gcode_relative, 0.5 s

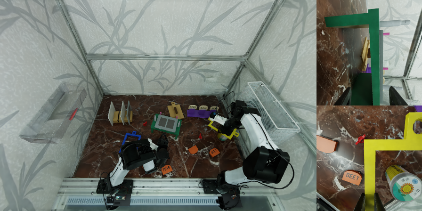R 278 -332 166, 15 15 -98, 74 -67 1, 12. L 282 21 70, 98 -15 -14, 13 -9 99, 52. Camera -115 62 886, 64 -1 -77, 0 -100 1

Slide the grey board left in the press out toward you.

T1 G91 G1 X-0.3 Y0.3 Z0.5 A0.2 B0.0 C0.0 S0.0
T2 G91 G1 X0.5 Y-0.8 Z-0.2 A0.2 B-0.1 C0.2 S52.2
